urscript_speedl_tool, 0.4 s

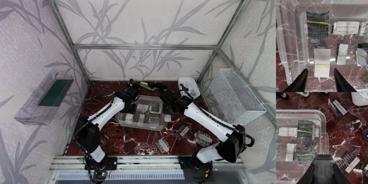R 212 701 412, 4 89 45, 99 1 -12, 31. L -59 740 426, 3 96 26, 99 1 -14, 58. Camera 883, 1 77 63, 100 -1 0

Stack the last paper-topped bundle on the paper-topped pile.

speedl(in_tool([-0.002, -0.143, 0.010, 0.00, -0.02, -0.02]), a=5) # right
rq_move(200) # right
speedl(in_tool([0.027, -0.112, -0.027, -0.03, 0.06, 0.05]), a=5) # left
rq_move(40) # left
